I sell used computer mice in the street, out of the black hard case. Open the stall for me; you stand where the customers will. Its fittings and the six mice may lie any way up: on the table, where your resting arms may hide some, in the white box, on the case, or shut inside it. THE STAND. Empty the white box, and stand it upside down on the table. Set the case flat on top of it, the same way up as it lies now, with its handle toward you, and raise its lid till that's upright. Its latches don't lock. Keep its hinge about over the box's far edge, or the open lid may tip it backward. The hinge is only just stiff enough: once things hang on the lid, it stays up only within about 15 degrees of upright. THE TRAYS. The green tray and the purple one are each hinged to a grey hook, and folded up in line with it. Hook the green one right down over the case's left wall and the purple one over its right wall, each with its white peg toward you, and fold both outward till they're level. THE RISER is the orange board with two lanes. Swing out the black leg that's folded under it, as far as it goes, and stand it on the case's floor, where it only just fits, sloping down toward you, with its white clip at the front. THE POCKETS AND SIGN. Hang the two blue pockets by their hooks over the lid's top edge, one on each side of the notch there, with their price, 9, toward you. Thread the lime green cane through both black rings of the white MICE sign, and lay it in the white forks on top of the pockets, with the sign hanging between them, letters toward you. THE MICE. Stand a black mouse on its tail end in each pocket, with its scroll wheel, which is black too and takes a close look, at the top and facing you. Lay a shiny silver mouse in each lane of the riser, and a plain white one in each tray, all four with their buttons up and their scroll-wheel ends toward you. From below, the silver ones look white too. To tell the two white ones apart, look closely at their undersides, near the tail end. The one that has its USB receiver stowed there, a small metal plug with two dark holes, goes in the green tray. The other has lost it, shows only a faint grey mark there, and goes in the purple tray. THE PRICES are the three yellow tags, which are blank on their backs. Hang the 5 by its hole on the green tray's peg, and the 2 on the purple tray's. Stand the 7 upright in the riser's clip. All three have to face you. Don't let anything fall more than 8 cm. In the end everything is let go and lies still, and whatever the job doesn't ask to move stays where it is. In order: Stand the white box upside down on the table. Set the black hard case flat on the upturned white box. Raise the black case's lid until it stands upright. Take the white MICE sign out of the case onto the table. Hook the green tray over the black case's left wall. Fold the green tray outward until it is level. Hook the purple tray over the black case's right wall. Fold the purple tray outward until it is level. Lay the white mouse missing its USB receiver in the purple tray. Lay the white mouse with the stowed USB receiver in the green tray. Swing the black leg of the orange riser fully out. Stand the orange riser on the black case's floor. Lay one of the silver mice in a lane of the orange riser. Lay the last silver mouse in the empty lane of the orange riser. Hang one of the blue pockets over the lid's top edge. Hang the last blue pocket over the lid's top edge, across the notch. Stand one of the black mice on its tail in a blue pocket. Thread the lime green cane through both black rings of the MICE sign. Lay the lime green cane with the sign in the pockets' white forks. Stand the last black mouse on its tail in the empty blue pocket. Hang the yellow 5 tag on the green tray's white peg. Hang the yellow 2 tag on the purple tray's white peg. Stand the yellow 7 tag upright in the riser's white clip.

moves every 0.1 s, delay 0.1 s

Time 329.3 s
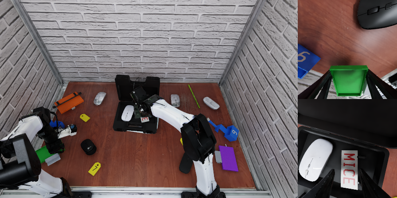C551 R497696383488587548598503519057 L388709338500600500556500417077

R501518502497501498500
R501516502497501498500
R501510501
R501502501
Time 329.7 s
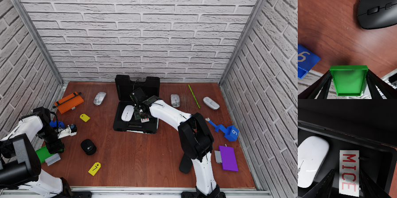C551 R497701383490588545598502518057 L388709338500600500556500417077

R500497501
R500497501
R500497501
R499497501
R500498500
hold
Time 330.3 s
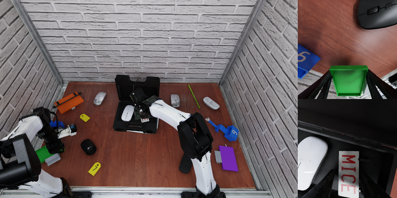C551 R497701384490588546598502518057 L388709338500600500556500417077

hold
hold
R500500499500500500480
R500500499500500500480
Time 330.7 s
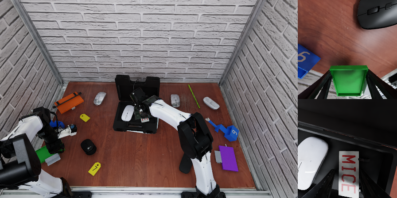C551 R497701384490588546598502518053 L388709338500600500556500417077

R500500499500500500489
R500500499500500500495
R500500499500500500495
R500500499500500500495
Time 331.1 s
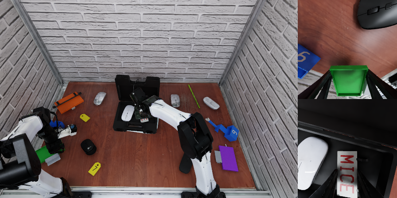C551 R497701384490588546598502518043 L388709338500600500556500417077

R500495499500500500505
R500491499
R500478499
R500466500
R499468501
R500478500
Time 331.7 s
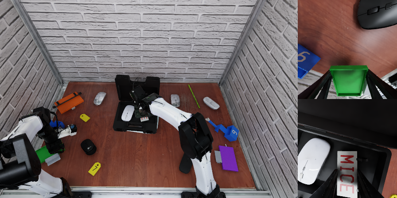C551 R497696384490589545598502518043 L388709338500600500556500417077

R502490496
R502492497
R501491499
R500490500
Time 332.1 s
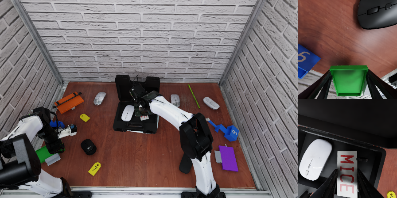C551 R497695384491589544598501518043 L388709338500600500556500417077

R499490501
R499490501
R499490501
R499491501
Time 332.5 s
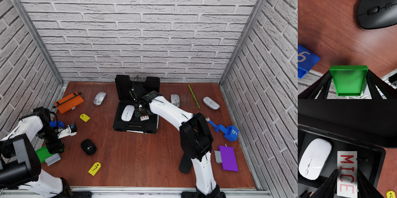C551 R497694383491589544598501518043 L388709338500600500556500417077

R500493502
R500497502
hold
R500503500
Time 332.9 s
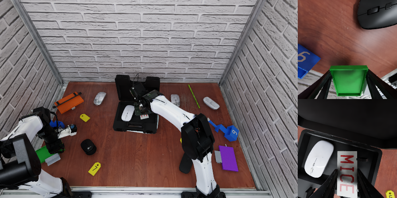C551 R497692384490588546598502518043 L388709338500600500556500417077

R500503500
R500503500
R500503500
R500503500
R500503500
R500503500
R500503500
R496487485500494499500
R491472470500488499500
R489460455500482499500
R484453444499478500500
R485465442498477499500
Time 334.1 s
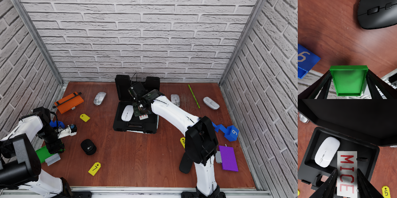C551 R494683377485587546596502527043 L388709338500600500556500417077

R488482445496478497500
R492497454495481496500
R492510454495481496500
R491515454496480497500
